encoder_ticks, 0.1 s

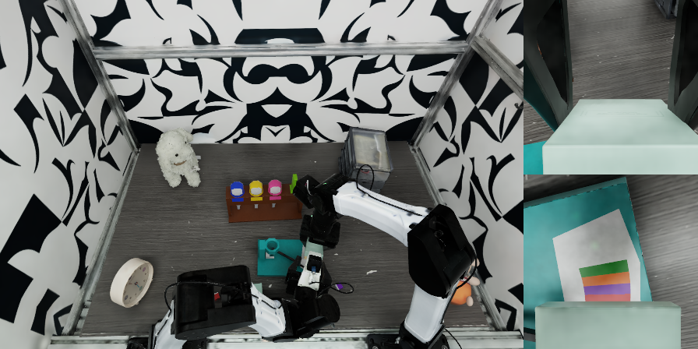R joints 38 107 81 -67 -5 54, 255 -91 92, -8 4 -100, -27 -96 -2, 50. L joints -81 115 47 36 -64 -28, 205 -72 78, 94 -24 -26, -25 -97 -3, 66. Camera -124 68 889, 63 -1 -78, -1 -100 0
2481,3260,2973,1281,1991,2658,50,1127,3362,2587,2459,1325,1725,66

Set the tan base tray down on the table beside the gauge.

2481,3260,2973,1281,1991,2658,48,1130,3361,2602,2447,1332,1717,61
